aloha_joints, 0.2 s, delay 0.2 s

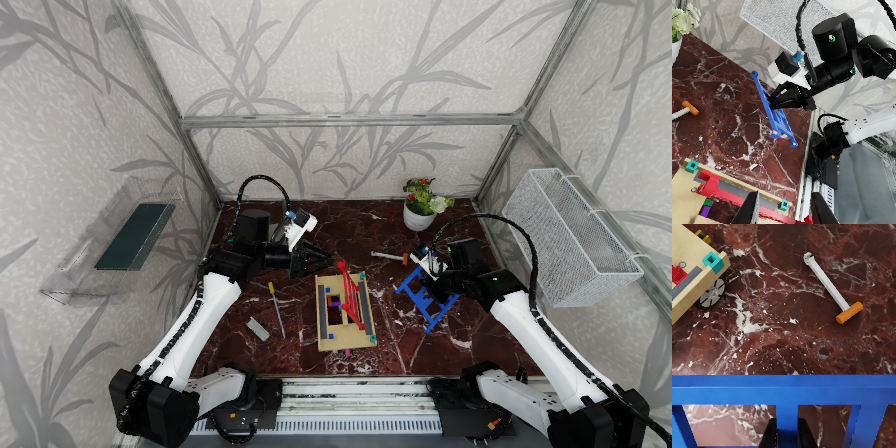R joints 15 61 52 -48 -12 -25, 255 -198 179, 47 34 -82, 68 -73 8, 10. L joints -17 68 65 -33 63 1, 236 76 326, 9 -96 -27, -83 -23 51, 29. Camera -119 46 888, 64 1 -77, 0 -100 -1
[-0.295, 1.194, 1.131, -0.568, 1.100, 0.011, 0.32, 0.268, 1.062, 0.908, -0.842, -0.206, -0.437, 0.10]

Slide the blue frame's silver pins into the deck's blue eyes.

[-0.383, 1.313, 1.195, -0.215, 1.254, -0.047, 0.32, 0.452, 0.848, 0.926, -0.670, -0.401, -0.751, 0.00]
